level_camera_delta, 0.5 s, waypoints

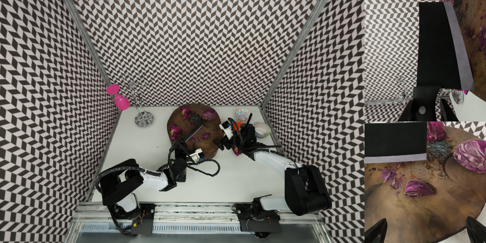R 201 737 471, -60 53 60, 71 2 70, 94. L -16 692 407, 5 4 100, -5 100 -4, 31. Camera 882, -2 78 62, 100 2 0

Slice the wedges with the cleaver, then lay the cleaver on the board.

R479495510502491500501 L500500500500500500469
